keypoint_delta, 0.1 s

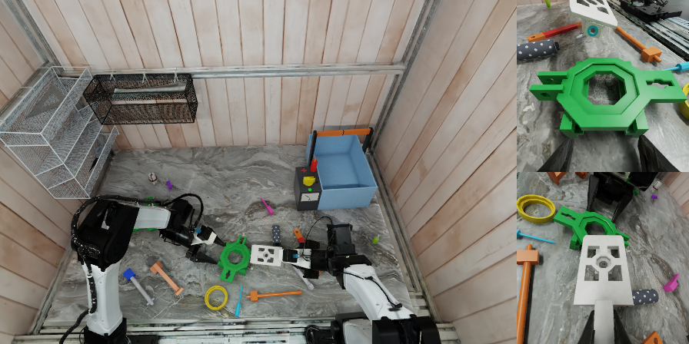R 63 813 331, -78 55 30, 11 -35 93, 14. L -158 882 378, 86 42 -29, -32 0 -95, 61. Camera 903, -2 78 63, 100 3 0

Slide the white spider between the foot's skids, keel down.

R505522492497489508496503483 L500500500501500504499500496
